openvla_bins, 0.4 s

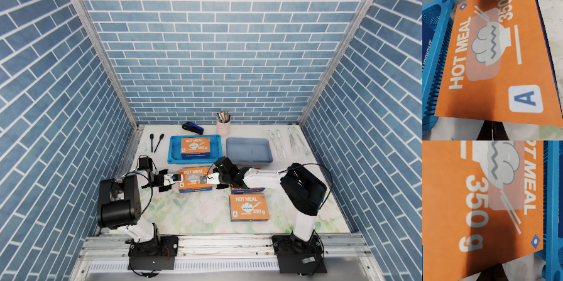R 11 197 910, -50 19 85, -9 -98 16, 0. L -178 212 902, 67 18 72, 10 94 -32, 0. Camera 876, 1 -65 -76

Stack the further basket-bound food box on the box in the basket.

128 120 118 128 127 128 0 128 120 118 129 128 128 0
